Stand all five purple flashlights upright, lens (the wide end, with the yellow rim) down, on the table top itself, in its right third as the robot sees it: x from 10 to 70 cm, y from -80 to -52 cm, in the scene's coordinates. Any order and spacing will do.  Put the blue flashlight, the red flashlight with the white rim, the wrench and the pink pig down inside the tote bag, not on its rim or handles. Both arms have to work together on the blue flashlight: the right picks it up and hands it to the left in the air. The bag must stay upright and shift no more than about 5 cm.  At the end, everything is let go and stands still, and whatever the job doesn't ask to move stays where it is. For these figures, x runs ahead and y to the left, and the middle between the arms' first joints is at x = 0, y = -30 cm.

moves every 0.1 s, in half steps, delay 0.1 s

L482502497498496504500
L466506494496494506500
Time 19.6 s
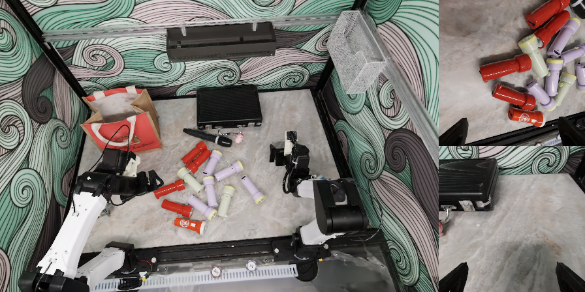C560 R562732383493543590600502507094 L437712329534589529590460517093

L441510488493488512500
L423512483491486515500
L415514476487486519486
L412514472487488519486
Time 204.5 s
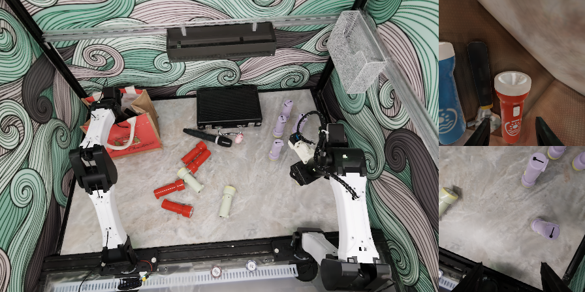C560 R562696336482593533588500548061 L404733407511594532556468577046

L446476474484492555500
L453476479484494559500
L453472485486496561500
L451468489490494561500
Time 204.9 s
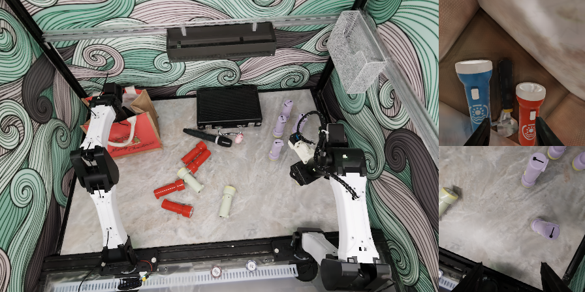C560 R562696336482593533588500548061 L397728404487595527559485580046

L445474486488492561500
L445472482488490561500
L445462486492488564500
L451448485490494557500
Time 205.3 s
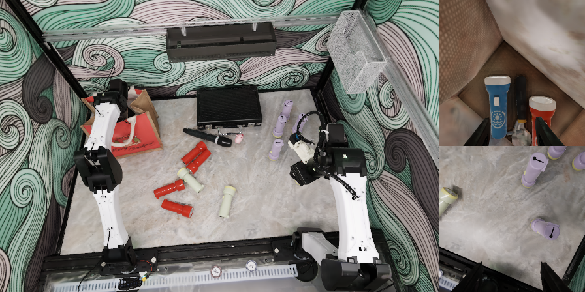C560 R562696336482593533588500548061 L391722403462589524558503581046

L453434483490498551500
L471432486488514531500
L489444485483528515500
L513454489482540503500
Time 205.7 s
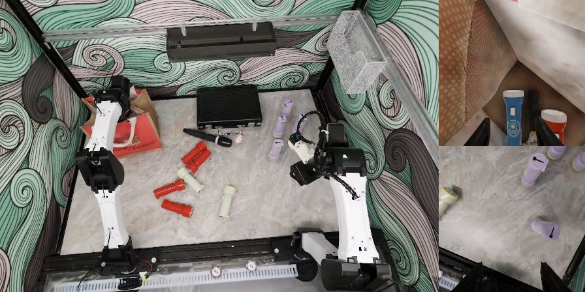C560 R562696336482593533588500548061 L387714403447581524558515580046

L528454494486546495500
L536448497494550494500
L540444497498554494500
L539438487506554498500
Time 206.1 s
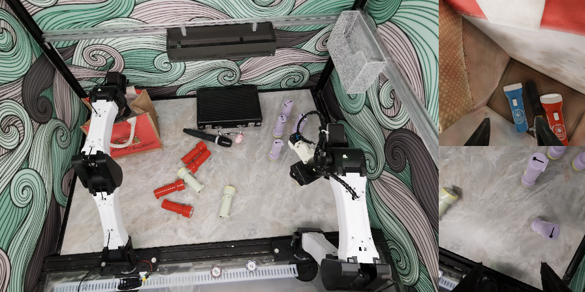C560 R562696336482593533588500548061 L391707401455584530575518564046

L537434483512554503500
L535412482516554507500
L537386493521552510500
L544392499521548512500
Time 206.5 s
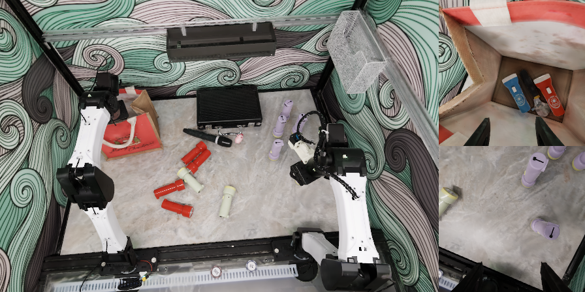C560 R562696336482593533588500548061 L396695395465583543589515544046

L555418494513542513500
L571450493507540513500
L587472492503538510500
L587484490501536510500
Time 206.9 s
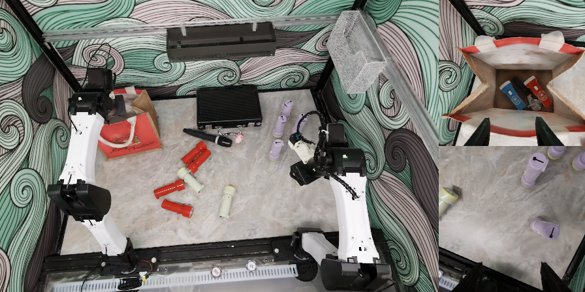C560 R562696336482593533588500548061 L403680392471577557595517526046

L589490494503532510500
L588492496505530510500
L588496500505528508500
L586502506503526510500
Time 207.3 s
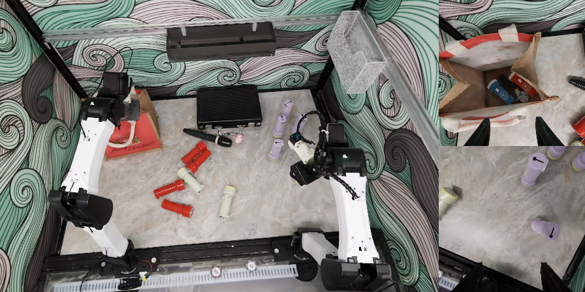C560 R562696336482593533588500548061 L418679389479577561598520508046

L584508510503524510500
L582514510501524510500
L581522512501522510500
L583526514501522512500
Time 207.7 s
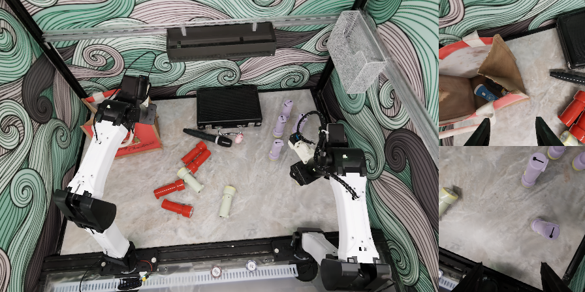C560 R562696336482593533588500548061 L433680387487577563597523492046

L581532518499520512500
L583542522499522512500
L582554526497520512500
L582560528497520512500
